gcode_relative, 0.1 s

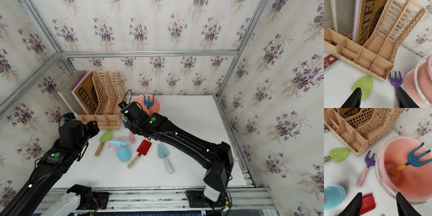R 319 69 256, 64 38 -67, 66 -71 23, 49. L 305 300 228, 86 16 -48, 36 -86 36, 50. Camera -61 -65 795, 65 -1 -76, -1 -100 0

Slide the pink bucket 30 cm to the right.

T1 G91 G1 X9.8 Y0.2 Z-0.9 A-0.9 B1.8 C2.4 S49.7
T2 G91 G1 X0.0 Y0.0 Z0.0 A0.0 B0.0 C0.0 S49.6
